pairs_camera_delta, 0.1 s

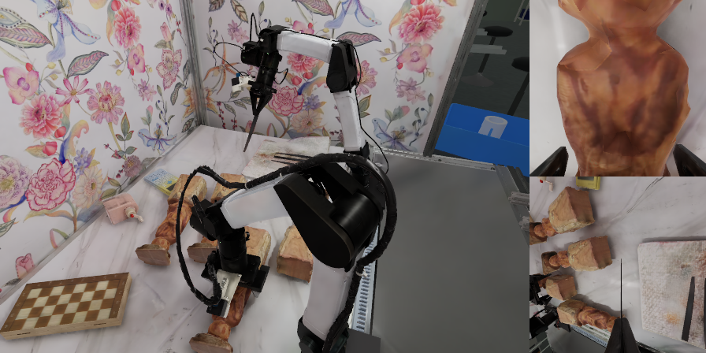R -29 -218 1035, -28 93 22, 40 -9 91, 2. L -64 260 727, 2 80 60, -96 -15 24, 95. Camera 675, -1 -80 -59

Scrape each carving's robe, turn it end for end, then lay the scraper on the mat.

R: position x=+0 y=+0 z=+0 grip=-2 | L: position x=-2 y=+2 z=+4 rotation rx=-0.2 ry=-0.6 rz=-0.3 grip=+1
